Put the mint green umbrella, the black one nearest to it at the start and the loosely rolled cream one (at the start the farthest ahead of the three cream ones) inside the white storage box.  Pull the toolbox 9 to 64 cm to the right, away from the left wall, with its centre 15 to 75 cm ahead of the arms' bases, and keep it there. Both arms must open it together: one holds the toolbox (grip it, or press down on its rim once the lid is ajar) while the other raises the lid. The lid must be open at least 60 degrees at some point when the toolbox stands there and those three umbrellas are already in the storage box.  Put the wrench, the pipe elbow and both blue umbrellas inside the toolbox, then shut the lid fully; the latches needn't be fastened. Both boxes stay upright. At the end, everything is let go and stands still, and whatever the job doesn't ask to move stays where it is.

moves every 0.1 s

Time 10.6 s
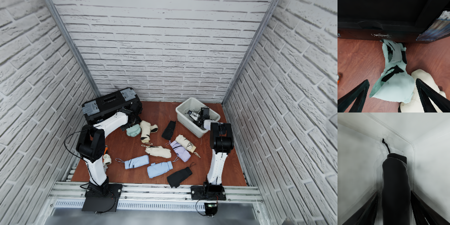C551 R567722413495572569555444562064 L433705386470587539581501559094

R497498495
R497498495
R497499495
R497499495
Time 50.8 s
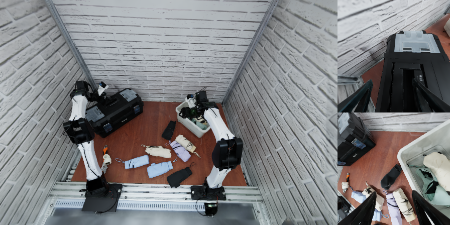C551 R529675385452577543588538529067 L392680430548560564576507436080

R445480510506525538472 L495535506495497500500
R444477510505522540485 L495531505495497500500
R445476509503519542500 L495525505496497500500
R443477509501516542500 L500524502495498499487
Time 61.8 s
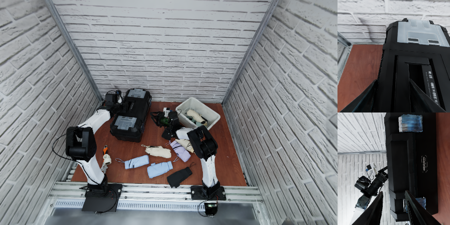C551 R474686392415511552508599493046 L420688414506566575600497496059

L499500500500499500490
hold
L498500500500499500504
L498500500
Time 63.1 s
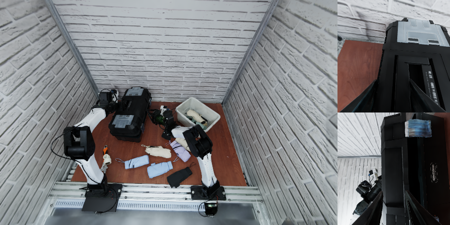C551 R468685399420508560507600497046 L416686415519566573597477496059

R493524505495502499500 L485496501497499473500
R495519501496501499500 L487498501497499476500
R496521501495501499500 L490499501497498479500
R486523507495500499500 L494500501498498486500
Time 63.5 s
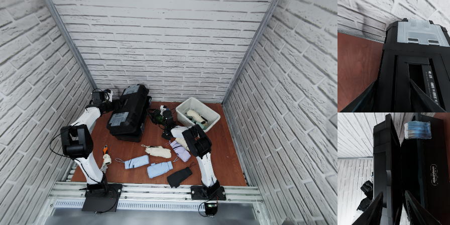C551 R467685400421507561507600497046 L413685415532562571591458496059

R477525514495500499500 L497500500498498491500
R470525518495500498500 L499501500499498494500
R469526518495500498500 L499501500499498495500
R471526518495500498500 L499501500499498495500
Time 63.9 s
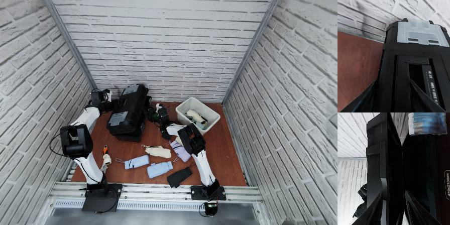C551 R459686406421505561505600498046 L412685415533562571590456497059

R472528519494501497500 L499501500499498495500
R479536511493500496500 L501501499499499495500
R500500500500500500500 L500500500500500500500
R500500500 L500500500
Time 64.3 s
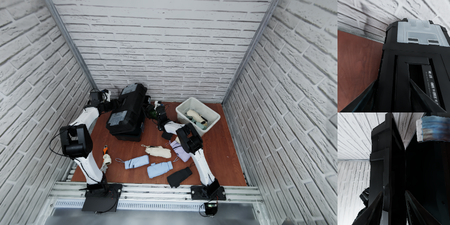C551 R456684411422502562503600501046 L411685416532561572589455499059

R503506493
R501503495
R501503495
R501503496
R501503495
R501503495
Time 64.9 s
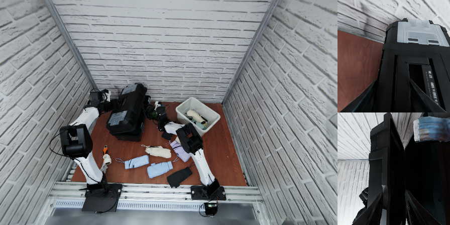C551 R457685410422503562503600500046 L411685416532561572589455499059

R501502496
R500500497
R499498498
R499499498
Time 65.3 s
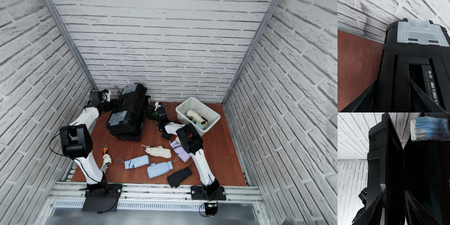C551 R457685410422503562504600500046 L411685416532561572589455499058

R499499499
R499498499
R503500492497499498500
R507503486495499497500
R508507484494499496500
R507509486494499496500
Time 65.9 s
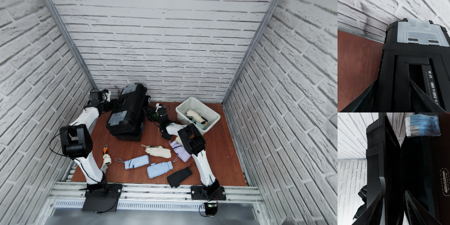C551 R459686405421508561507600495046 L411685416532561572589455499058

R503517493495500497500
R500525497496500498500
R493525504
R488525509
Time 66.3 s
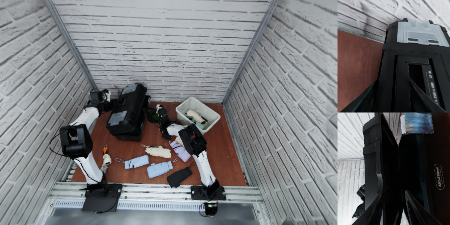C551 R460688404421510560508599493046 L411685416532561572589455499058

R482525514
R479525517
R482526516
R485529514497502499500
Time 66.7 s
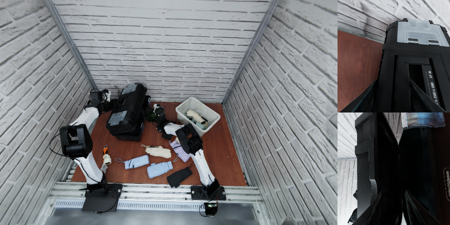C551 R454690407420509559508600494046 L411685416532561572589455499058

R491532511498502499500
R494535508497502499500
R497531507497502499500 L501500500500500502500
R498524507498503499500 L502500499500500503500
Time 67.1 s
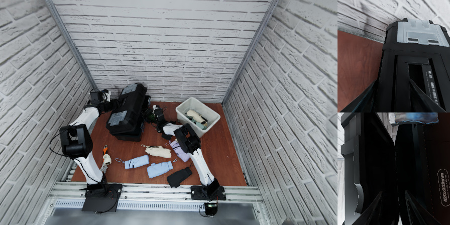C551 R453695408419512558509599493046 L411685416532561572589455499058

R498517506 L503500499500500505500
R498515506 L504500499501500506500
R498516506 L504500499501501506520
R499515507 L503500499501501505520
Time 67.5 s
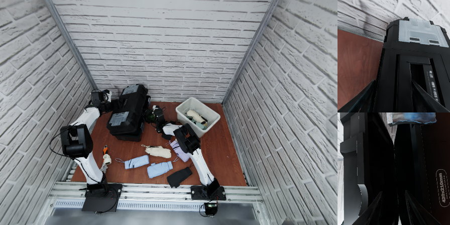C551 R453695408420511559509599493045 L411686415531563571590456500071

R499514506 L500497500502500504513
R499513505 L504494501503502504500
R499513504 L504493501503503504500
R499513504 L504493501503503504500
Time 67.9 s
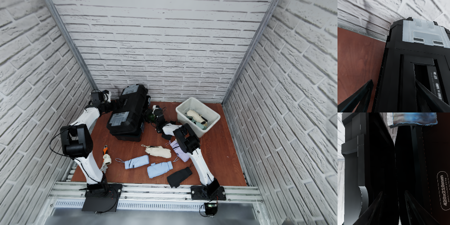C551 R453695409420510559508600494044 L410687415529563571590456502078

R499513503 L505493501503503504500
R500514502 L505493501503503504500
R500514502 L497475501503503504500
R500514502 L489457502503503504500
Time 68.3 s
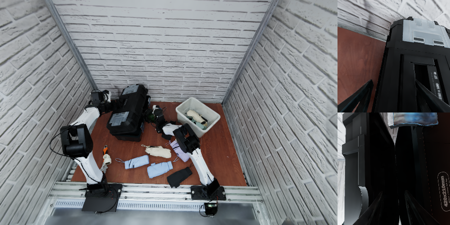C551 R452695409420509559507600494044 L410687415530565570590456503078

R500514502 L480436488505505509516
R500514501 L473417475510506513516
R500514499498500498500 L469401462517508519508
R500514499497500498500 L472385453524511524500
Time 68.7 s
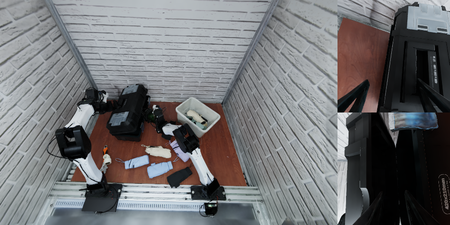C551 R452695410421508561506600495045 L405682404529575560593463503094

R500514498497499497500 L480383444529514531500
R500514498497499497500 L489392439532516536500
R500514498497499497500 L502417435531516540500
R500514498497499497500 L509435436531516542500
